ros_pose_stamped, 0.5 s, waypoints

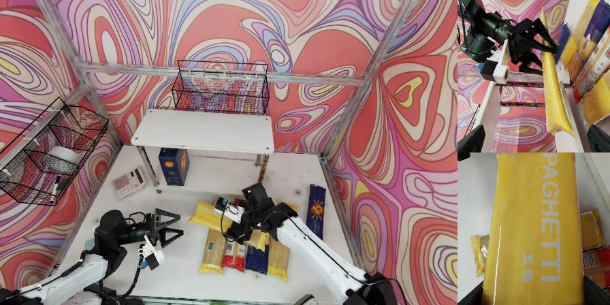R 247 -72 160, 20 56 -80, 94 -34 0, 80. L 216 101 197, 26 -97 -4, -7 2 -100, 93. Camera -61 -64 861, 68 2 -74, 5 -100 2
right_pose: {position: {x: 0.2470, y: -0.0719, z: 0.1600}, orientation: {x: -0.776, y: -0.547, z: -0.257, w: 0.181}}
right_gripper: {position: 0.0801}
left_pose: {position: {x: 0.2159, y: 0.1013, z: 0.1969}, orientation: {x: -0.117, y: 0.712, z: -0.690, w: 0.067}}
left_gripper: {position: 0.0934}

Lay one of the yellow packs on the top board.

right_pose: {position: {x: 0.2546, y: -0.0938, z: 0.2097}, orientation: {x: -0.600, y: -0.709, z: -0.264, w: 0.258}}
right_gripper: {position: 0.0395}
left_pose: {position: {x: 0.2174, y: 0.0674, z: 0.2117}, orientation: {x: -0.066, y: 0.708, z: -0.701, w: 0.055}}
left_gripper: {position: 0.0938}
